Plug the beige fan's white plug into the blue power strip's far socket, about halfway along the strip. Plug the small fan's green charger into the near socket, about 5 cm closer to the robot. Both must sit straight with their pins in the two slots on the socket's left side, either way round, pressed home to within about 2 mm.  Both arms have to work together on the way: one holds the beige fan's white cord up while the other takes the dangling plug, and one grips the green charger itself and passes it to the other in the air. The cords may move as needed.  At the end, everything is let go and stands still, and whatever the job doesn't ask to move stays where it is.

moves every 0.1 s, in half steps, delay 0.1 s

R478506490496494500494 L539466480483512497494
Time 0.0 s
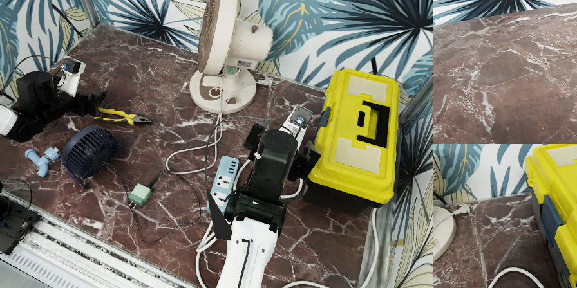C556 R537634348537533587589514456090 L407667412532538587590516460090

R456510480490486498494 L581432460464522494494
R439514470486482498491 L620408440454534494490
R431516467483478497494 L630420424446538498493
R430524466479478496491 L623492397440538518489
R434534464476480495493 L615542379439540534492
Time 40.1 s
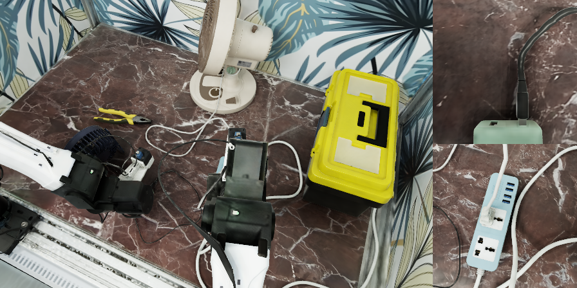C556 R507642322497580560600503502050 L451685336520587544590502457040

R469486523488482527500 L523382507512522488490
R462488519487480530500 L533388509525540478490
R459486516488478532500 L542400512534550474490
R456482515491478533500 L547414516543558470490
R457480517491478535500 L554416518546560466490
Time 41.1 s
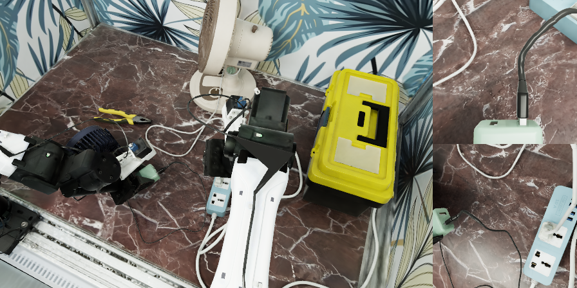C556 R498636333460581544591537516050 L460667341563565543550510414040

R457480511488478536500 L581378499544570447490
R458480510488480536500 L579372495544570446490
R458480510488480536500 L577368490543572444490
R458480508488480538505 L574368489545574443490
R458478508487480539505 L568374485545574445490
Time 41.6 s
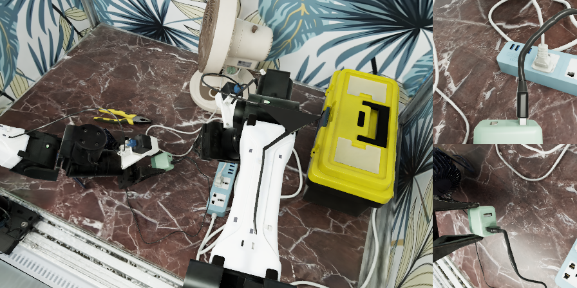C556 R492633338442575533582554521051 L470656345587543526517523404040

R466482502490484531500 L552400479535558456490
R476486495493490523500 L536416473524540465490
R482492488496492515500 L526420471516526471490
R484494489497494512500 L521426479510516474490
R488494492498496510500 L518432487507508477490
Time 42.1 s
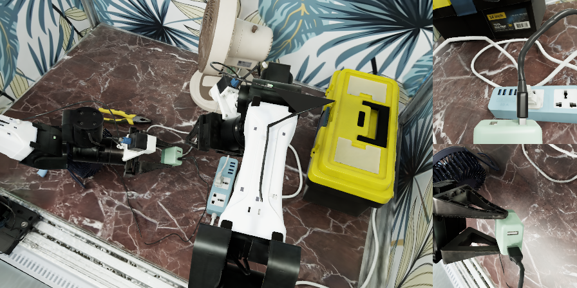C556 R489632339434570528575561524053 L474652343594533509498533406040

R489494494498496510500 L518434492506506475490
R491496495497498508500 L517438494505504478490
R495498498498498505500 L512448497503502483490
L508462499501500488490
L502478499501500493490
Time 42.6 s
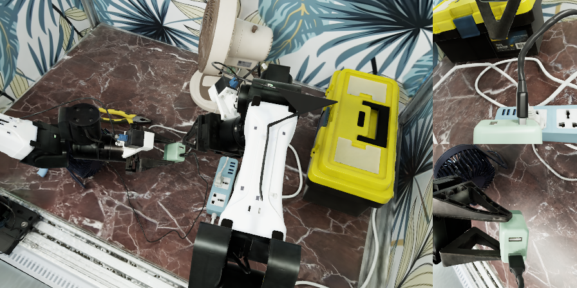C556 R488631338431567526572565524054 L476645343597524508499536407040

L499492498
hold
L499504498
L497504499
L497504499
L497504499
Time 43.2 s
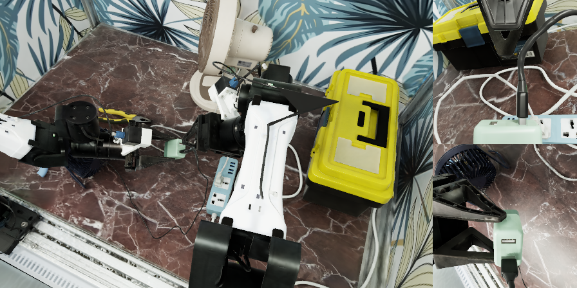C556 R488631338431567526572565524054 L476643343597521508500536407040

L499506498
L499508498
L499508498
L497508499
L498508501
L498508501
L498508501
L498508501
L498508501
R484516507498498501500 L498506501
R467532515 L498508501
R471532513 L498506501
R466540513495498504500 L498506501
R472538515 L498506501
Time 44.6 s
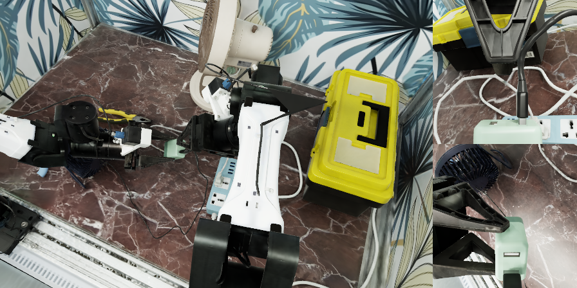C556 R484634340430567525571566525054 L476643342597522508499536407040

R471538513 L500504500
R470534511
R474528511
R477528508
R485524505
